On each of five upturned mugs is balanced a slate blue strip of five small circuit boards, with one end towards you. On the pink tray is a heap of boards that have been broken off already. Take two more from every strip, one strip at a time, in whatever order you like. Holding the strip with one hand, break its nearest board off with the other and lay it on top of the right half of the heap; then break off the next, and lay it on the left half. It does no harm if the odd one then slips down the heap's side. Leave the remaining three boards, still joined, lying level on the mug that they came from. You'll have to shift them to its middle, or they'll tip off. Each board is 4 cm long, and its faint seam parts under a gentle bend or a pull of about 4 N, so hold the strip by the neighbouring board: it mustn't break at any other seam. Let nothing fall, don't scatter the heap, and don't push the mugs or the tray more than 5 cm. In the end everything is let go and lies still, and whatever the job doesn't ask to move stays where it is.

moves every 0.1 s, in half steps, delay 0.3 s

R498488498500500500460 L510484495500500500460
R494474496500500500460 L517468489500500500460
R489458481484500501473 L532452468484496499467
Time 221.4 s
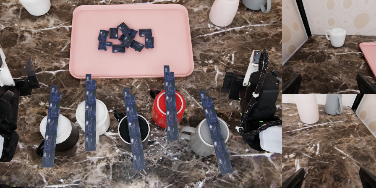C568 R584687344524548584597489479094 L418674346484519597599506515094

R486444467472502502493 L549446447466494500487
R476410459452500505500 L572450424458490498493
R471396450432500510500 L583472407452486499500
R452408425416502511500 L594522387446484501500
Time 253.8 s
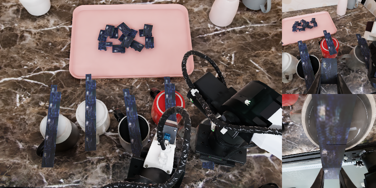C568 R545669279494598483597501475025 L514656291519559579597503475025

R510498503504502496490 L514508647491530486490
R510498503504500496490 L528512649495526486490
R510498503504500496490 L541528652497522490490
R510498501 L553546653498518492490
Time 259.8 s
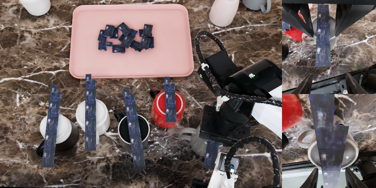C568 R549670290495599485597501474047 L545670271520572566596497473057

L489502521509500510500
L489498513509500510500
L489496511507500510500
L489496511506500508500
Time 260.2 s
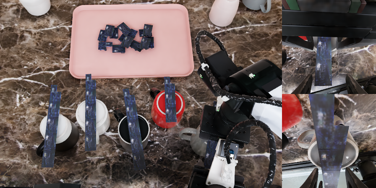C568 R549670290495599485597501474047 L547670276520571567597496475057

L489494511506500508500
L489492511506500508500
L488492509504500506500
L492494506
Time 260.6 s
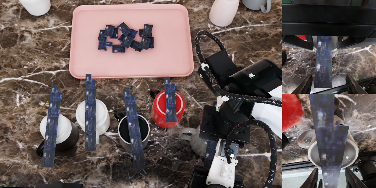C568 R549670290495599485597501474047 L547671277520571568597497475057

L496494502
L500496500
L500496500
L502496498
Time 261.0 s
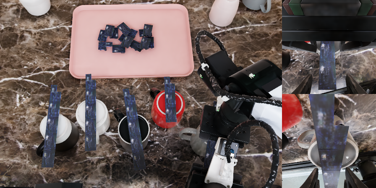C568 R549670290495599485597501474047 L545670278518570569597501475057

L502496498
L502496498
L502496500
L502496500
L502496500
L502496500
R500500500500500500460 L502496500500500498460
R500500500500500500460 L502496500500500498460
R502500500500500500473 L502496500500500498462
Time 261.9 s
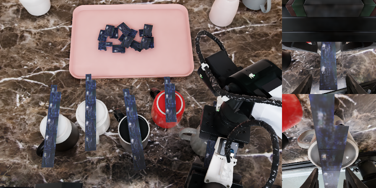C568 R549670290495599485597501474047 L545670278517570569597501475057

R500500500500500500475 L502496498500500498475
R500500500500500500475 L502496500500500498475
R500500498500500500475 L502496500500500498475
R500494498 L502490498510500495490
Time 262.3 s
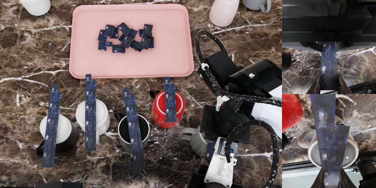C568 R549670290495599485597501475025 L545670278517570569597501475026

R500488498 L502484496520500493490
R502486500 L504470500541496484490
R502486496 L506456506559494475490
R502490492 L498464492561496477490
R500494492 L491470482557496479490
R500496492 L476466463534498492490
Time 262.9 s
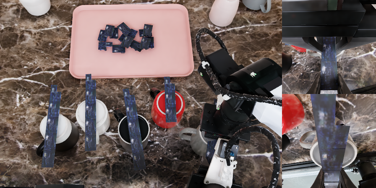C568 R549669291496599486597501475025 L545669279518562576597502476026

R500498496 L461462448514500505490
R500504496 L454444459497506510490
R500510496 L447432475485512511490
R500512496 L427420520469524512490
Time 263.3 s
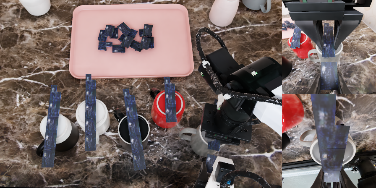C568 R549668290496599486597500475025 L544668275522544587597501475026

R500516496 L411420551457534514490
R500516496498502500523 L405446599457538514490
R500514496498502500523 L417476623461542510490
R500486498498502500520 L429522630469546514490
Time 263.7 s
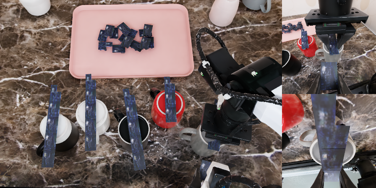C568 R549668290496599486597500475025 L536656273526550582595502469026

R500460498 L445548625475552513490
R502438500510502495510 L457552623480554509490
R508430500522502491510 L459548625484556503490
R483450489536500492505 L461538626492556498490
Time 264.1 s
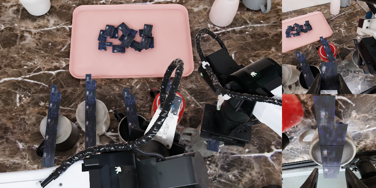C568 R549667290496599486597500475047 L515649298529566570592501461026

R459464484552498495500 L463532626498556494490
R422486470570490498500 L465532626504554492490
R400508466582488499500 L465538630508552492490
R386522462592488499500 L465564630510550493490
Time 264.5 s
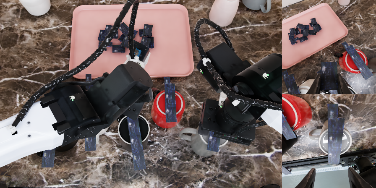C568 R546658290497600497597502478056 L500658324532574559587502450026

R376522471603492506500 L465578630510550493490
R381520479599494510500 L469578626515548489490
R387518478593494513500 L471572626519546485490
R407512485569498512500 L488566601519536483490
